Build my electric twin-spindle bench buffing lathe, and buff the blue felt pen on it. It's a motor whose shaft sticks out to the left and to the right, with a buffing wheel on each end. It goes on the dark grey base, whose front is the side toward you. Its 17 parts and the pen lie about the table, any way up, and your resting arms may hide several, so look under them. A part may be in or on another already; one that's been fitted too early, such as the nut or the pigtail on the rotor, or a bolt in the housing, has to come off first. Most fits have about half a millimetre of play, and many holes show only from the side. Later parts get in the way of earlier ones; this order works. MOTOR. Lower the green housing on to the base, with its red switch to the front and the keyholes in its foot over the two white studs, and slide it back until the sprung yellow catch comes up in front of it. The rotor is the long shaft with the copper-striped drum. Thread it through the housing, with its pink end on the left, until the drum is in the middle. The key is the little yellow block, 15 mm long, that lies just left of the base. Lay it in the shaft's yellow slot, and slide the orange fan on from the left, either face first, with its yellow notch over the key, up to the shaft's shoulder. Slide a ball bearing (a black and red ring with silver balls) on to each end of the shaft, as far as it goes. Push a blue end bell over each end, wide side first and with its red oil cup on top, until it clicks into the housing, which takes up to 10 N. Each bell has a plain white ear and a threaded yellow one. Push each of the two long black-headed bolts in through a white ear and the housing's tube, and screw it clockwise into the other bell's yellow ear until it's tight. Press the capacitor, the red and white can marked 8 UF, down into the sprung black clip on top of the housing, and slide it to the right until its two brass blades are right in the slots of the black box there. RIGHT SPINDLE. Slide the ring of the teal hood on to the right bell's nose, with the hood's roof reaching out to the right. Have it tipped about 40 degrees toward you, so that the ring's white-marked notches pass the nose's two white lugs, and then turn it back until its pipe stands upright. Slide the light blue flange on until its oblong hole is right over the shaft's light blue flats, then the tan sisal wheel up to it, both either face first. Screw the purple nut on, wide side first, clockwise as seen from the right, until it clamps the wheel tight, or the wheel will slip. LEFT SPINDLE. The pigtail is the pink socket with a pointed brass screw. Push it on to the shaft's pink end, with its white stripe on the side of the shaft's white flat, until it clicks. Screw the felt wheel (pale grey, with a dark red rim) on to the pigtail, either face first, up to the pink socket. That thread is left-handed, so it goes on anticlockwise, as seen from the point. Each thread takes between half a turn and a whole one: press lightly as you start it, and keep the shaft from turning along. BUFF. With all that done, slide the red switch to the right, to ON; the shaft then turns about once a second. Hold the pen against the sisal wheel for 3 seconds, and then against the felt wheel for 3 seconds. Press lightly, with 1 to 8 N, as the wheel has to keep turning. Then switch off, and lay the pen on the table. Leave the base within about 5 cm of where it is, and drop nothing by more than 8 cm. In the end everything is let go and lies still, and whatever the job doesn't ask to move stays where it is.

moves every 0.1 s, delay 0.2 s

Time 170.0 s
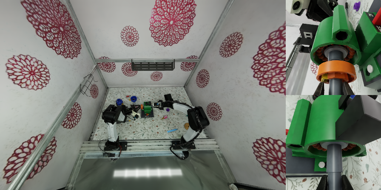C550 R525697372422559522494458591018 L489694370589503546503599488025

L506506503497498501500
L506506503497497500500
L506506503497498500500
L507506503497498500500
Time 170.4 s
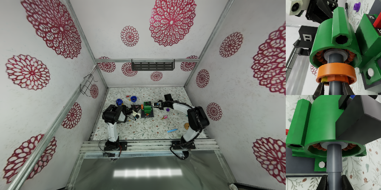C550 R525697372422559522494458591018 L490694370589503546502599488025

L505506503497498500500
L503506503497498500500
L502506503497498500500
L502506503497499500500
